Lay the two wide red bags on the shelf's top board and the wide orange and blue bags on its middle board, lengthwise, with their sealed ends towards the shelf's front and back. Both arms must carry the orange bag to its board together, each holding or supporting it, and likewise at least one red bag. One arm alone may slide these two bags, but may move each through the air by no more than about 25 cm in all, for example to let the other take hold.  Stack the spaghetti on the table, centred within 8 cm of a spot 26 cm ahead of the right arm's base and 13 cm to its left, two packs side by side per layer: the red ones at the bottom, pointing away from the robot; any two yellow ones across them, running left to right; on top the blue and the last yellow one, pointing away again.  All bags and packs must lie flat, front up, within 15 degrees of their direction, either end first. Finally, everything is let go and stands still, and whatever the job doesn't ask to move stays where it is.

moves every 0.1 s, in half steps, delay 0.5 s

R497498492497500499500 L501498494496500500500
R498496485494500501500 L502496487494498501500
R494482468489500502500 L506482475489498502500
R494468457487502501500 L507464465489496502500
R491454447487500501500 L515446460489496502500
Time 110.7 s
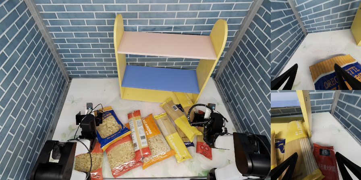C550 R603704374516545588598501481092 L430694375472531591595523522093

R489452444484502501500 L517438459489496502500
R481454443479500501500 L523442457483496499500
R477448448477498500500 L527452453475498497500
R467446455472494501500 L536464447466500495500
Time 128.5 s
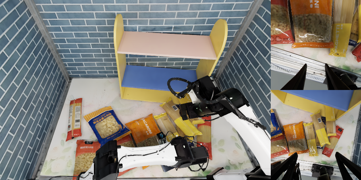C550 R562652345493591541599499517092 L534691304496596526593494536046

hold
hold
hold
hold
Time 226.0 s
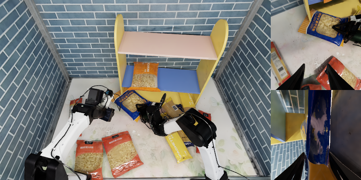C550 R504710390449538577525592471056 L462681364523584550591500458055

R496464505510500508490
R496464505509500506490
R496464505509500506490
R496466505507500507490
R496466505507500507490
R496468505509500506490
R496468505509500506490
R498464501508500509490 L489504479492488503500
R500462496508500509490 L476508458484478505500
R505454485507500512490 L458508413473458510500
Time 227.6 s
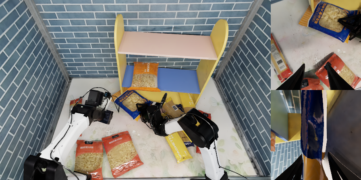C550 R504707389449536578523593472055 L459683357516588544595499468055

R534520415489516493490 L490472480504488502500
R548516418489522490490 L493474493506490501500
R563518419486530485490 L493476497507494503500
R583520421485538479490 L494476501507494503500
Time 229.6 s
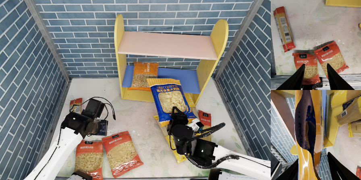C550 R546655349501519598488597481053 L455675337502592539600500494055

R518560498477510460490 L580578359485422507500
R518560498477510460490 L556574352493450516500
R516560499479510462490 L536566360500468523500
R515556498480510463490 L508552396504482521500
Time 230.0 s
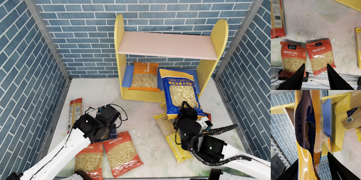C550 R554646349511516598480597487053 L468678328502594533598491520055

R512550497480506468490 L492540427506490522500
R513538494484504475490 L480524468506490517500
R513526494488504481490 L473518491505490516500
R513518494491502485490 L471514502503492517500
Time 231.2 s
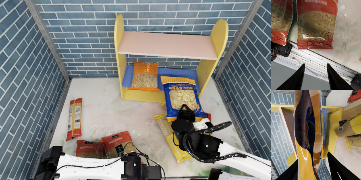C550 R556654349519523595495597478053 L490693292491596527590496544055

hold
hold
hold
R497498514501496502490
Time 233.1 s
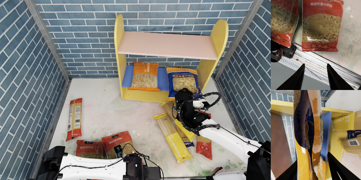C550 R566661382529530591497595469053 L487694292485595528589501545055

R484472581516484511490
R483478574516484511490
R481488561515484512490
R482494554515484512490
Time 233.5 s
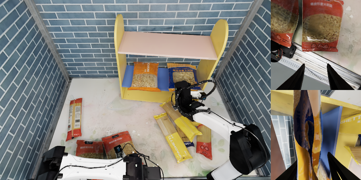C550 R570664398531534589496594466053 L487694292485595528589501545055

R479498541515484512490
R477498535515484512490
R476492526515486512490
R476498522511486510490
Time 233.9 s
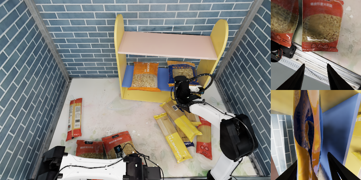C550 R571668408532536588496593464053 L487694292485595528589501545055

R478500518508486509490
R479502515508484509490
R480500513507484507490
R480498513505484508490
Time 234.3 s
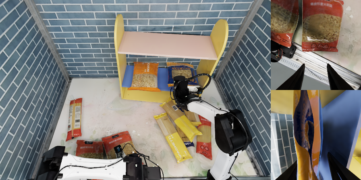C550 R572673412531537587495593463053 L487694292485595528589501545055

R479498511504484507490
R479498511504484507490
R479498511504484507490
R479498508504486507490
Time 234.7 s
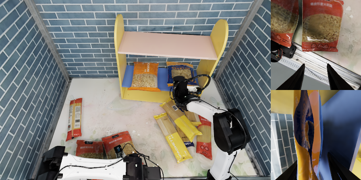C550 R572674413531536588493593464053 L487694292485595528589501545055

R479498508505488504490
R483496503504490502490
R489496502504494502490
R494496499
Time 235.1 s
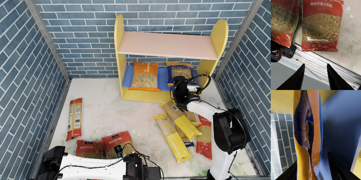C550 R572674414530536588493593464053 L487694292485595528589501545055

R499496498
R501496497
R502494499
R502494499
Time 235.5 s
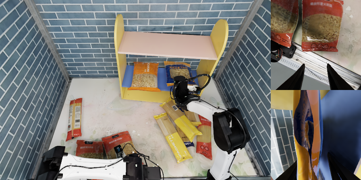C550 R570675415525536590493593465053 L487694292485595528589501545055

R503494498
R503494498
R503494498
R503496498
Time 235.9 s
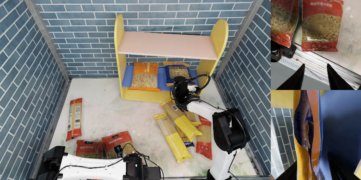C550 R569675415524536590492593465053 L487694292485595528589501545055

R503496498
R503494498
R503496498
R503496498
R502496499
R502496499
R502496499
R503496501
R503496501
R502496499
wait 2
R498500501
R498504501
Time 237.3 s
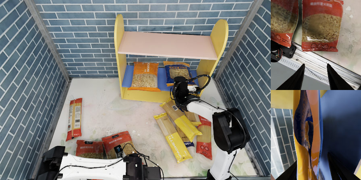C550 R570675415524535590492594466053 L487694292485595528589501545055

R498508501
R498514501
R500520500
R500526500
R500526500
R498524501
R498522501
R498522501
R498522501
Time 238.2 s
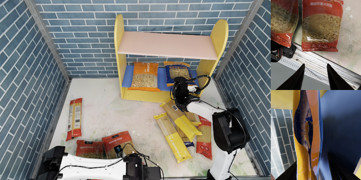C550 R570675415525534591492594466053 L487694292485595528589501545055

R499524503
R498522501
R499520503
R498520501
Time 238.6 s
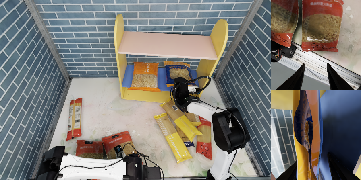C550 R570675415524534591492594467053 L487694292485595528589501545055

R498520501
R498520501
R500520500494498499490
R499518498493498497490
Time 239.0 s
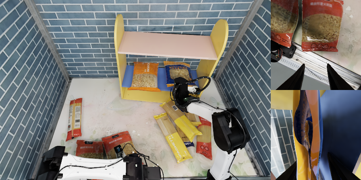C550 R570675415524533591492594468053 L487694292485595528589501545055

R498518497492498498490
R498518497492498498490
R498518497492498498490
R498518497492498498490
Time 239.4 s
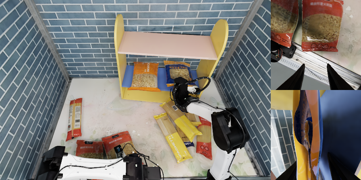C550 R570675415525532591491595469053 L487694292485595528589501545055

R498518497492498498490
R501518497493498497490
R498518497493498497490
R498518497493498497490
R498518497493498497490
R499516498494498499490
R499516498494498499490
R498516497494498499490
R498516497494498499490
R498514497494498499526
R498514497494498499526
R500514496493498500522
R499532491485498498500
R498530489485498498500
R498528489485498498500
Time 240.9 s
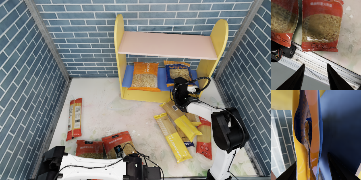C550 R570675415525532591491595469054 L487694292485595528589501545055

R500524488485498498500
R501522490485498498500
R500516488486498500500
R500512488486498500500
R499508484487500498500
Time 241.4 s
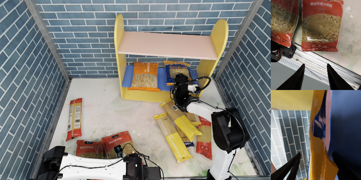C550 R570672416525529592492596473077 L487694292485595528589501545055

R499504479488500500500
R497500464490500499500
R496496451491502501500
R487492426490502499500
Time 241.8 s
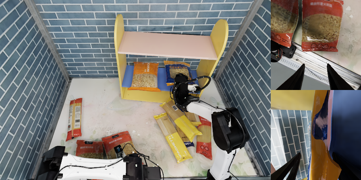C550 R570672416525530592492596471077 L487694292485595528589501545055

R481488408491504501500
R473480392493506500500
R473472385496510500500
R473462388499510503500
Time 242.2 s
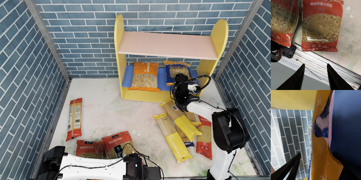C550 R570672416525531592492595470077 L487694292485595528589501545055

R474448398505508504500
R486440424511508507500
R495444442513508506500
R508458464511510507500
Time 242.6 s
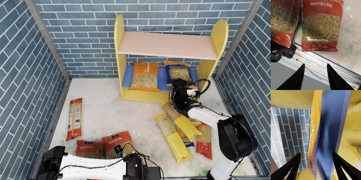C550 R565673403523536590495593464077 L487694292485595528589501545055

R514466477510510505500
R516468483510510505500
R515466486510510505500
R513464487511510507500
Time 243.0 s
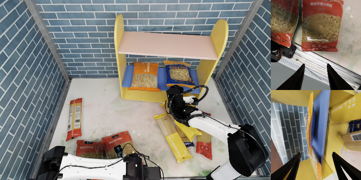C550 R557670390521538590497592462077 L487694292485595528589501545055

R513464487511508507500
R510468489510508505500
R507478493508504505500
R502492499
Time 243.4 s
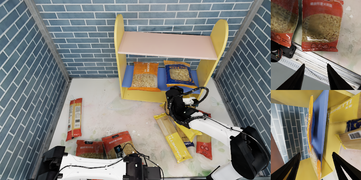C550 R557670388522538590497592462077 L487694292485595528589501545055

hold
hold
hold
hold
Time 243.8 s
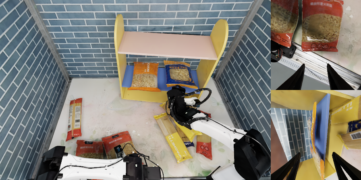C550 R558666386524535591494594466077 L487694292485595528589501545055

hold
hold
hold
hold
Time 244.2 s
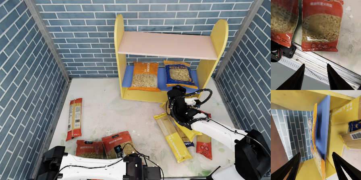C550 R559665386525534591493594467077 L487694292485595528589501545055

hold
L506512499491504494500
L513526499484508489500
L521554499469514477500
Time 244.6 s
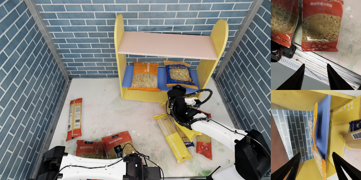C550 R558665386525534591492594467077 L487694292485595528589501545055

L524572501458518467500
L513584506460516470500
L508586509465514474500
L503574512478514483500
L496560517484514489500
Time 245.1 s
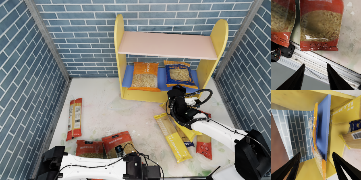C550 R558665386525533591492594467077 L488696292488596523590501543055

L492538526492526491500
L481526533496538493500
L468516536497554495500
L460508539500566496500
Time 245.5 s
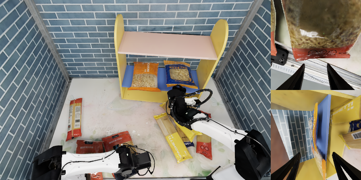C550 R558665386525533591492594467077 L485710294495600505591502542055

L459504540502572496500
L460502541504574495500
L459502544503574498500
L461502550503572498500
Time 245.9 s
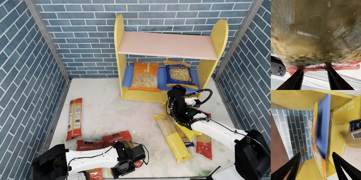C550 R558665386524534591492594467077 L482716298498600499594503533055

L467502556505570497500
L472504565505568497500
L484502576506562499500
L495502590508558497500
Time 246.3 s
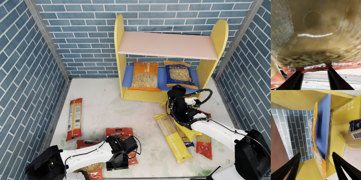C550 R558665386524534591492594467077 L475716304499600498600501505055

L514496606508550495500
L522494616510544494500
L537496621512534493500
L544496621515526493500
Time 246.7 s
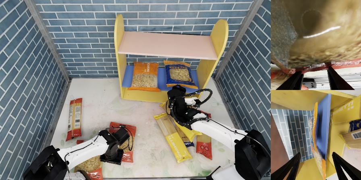C550 R558665386524534591493594467077 L468717312498600496597501477055

L554496622518516491500
L561496622524508490500
L568494625535492485500
L575490628544480480500
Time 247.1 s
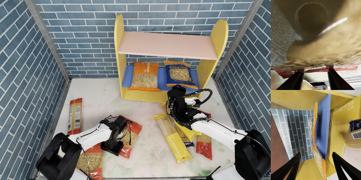C550 R558665386524534591493594467077 L468717324497600493591500458055

L575488621548468479500
L573484617551458480500
L572482608552452482500
L569480603551450483500
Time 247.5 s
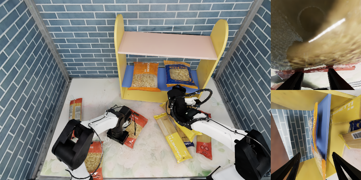C550 R558665386524534591493594467077 L475717339499600497587499451055

L562478596552454484500
L556476590550460486500
R492502495498496501500 L548474581552468484500
R486504490498492504500 L541470578555476482500
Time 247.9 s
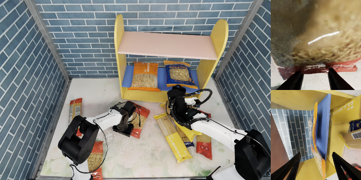C550 R558665386524534591493594467077 L484717352505599513593501462055

R455516469493476511515 L529474566553484483500
R425522448491460520515 L518480552548488487500
R390522418490440530508 L513478548540492489500
R371514399491428539500 L512478549534494491500
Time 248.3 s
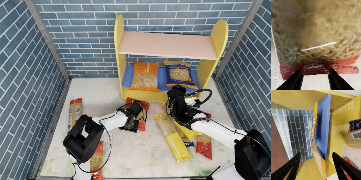C550 R558665386524534591493594467077 L491717359504595529598503478055

R376510398491430539500 L509480553527494490500
R383506406494438536500 L510482555524494492500
R410500431497454530500 L512482554522494494500
R433492450499466524500 L512484554519496493500
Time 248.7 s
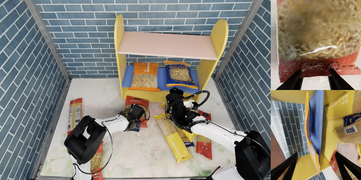C550 R552671382512540591495592461091 L494718363505590544599503483055

R461478475503482520500 L509482549517496494500
R474466488506490517500 L507482545517496494500
R482464494508496516500 L507482545517496494500
R488466496507496515500 L509482544517494494500
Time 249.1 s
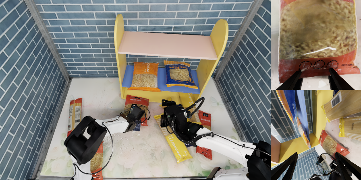C550 R536678366477547585498587452091 L495718366506587549599502484055

R489466497507498515500 L507482542517494494500
R491466496506498513500 L509482544517494494500
R492470498506500510500 L507482542517494494500
R493480500504500507500 L507482542517494494500
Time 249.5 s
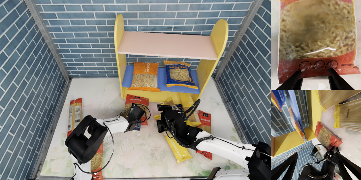C550 R530681362467548581499586449091 L495718366506587549599502484055

R496490500 L507482542517494494500
R499494503 L507482542517494494500
R501496502 L507482542517494494500
L507482542517494494500
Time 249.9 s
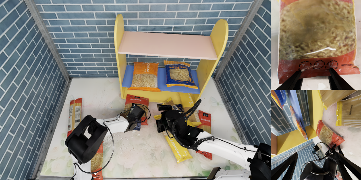C550 R530678361465546582496587450091 L495718367506587549599502484055

L507482542517494494500
L507482542517494494500
L507482542517494494500
L507482542517494494500
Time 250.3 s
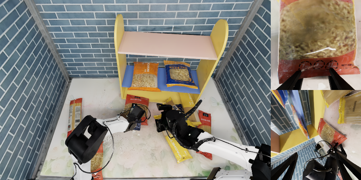C550 R529677361463544582495587451091 L495718367506587549599502484055

L507482542517494494500
L507482542517494494500
L507482542517494494500
L507482542517494494500
R498502504 L507482545517494494500
R495504503 L508482547517494494500
R492510505 L508482551517494494500
R485518507 L509482553517494494500
R479528508502500499500 L510476555519494493500
R476538510 L509472556519494493500
R476540510 L510460557521494492500
R479542511503502498500 L509446560521494492500
R479542508 L511430564521494489500
R479544508 L514414564521494489500
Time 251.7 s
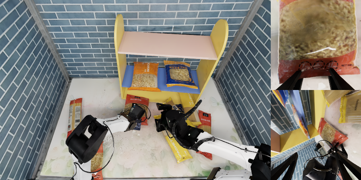C550 R528677362463543582494587452091 L495718367506587548599503484055

R481548507 L519398568520494487500
R483550506 L523386571518494487500
R483550506501502497500 L523382575513494487500
R483548506 L523382575510494486500
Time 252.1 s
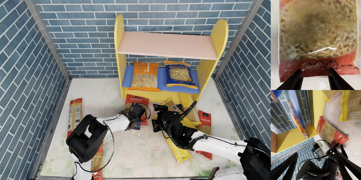C550 R524681363462542582495588453091 L494718367504589546598504483055

R484546505 L520398574507494489500
R486544504502502499500 L518416571505494490500
R490538504 L516440563506494491500
R494534501 L513456555509494492500
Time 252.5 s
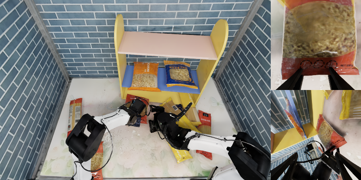C550 R520685364462541583495588454091 L494711368502591540598505483055

R499528498 L512468549514496492500
R501526497 L512474546517496489500
R502528496 L512476546520496490500
R504530495497502495500 L512476546520496490500
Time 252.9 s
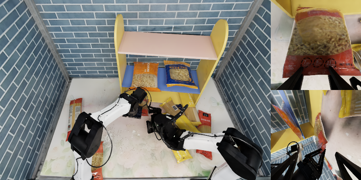C550 R517689366462540583495589455091 L495699372502594533599504484055

R504530495496502493500 L513476548520496490500
R504532495496502493500 L513476548520496490500
R504528495496502493500 L512476546520496490500
R505520497 L512480542518496491500
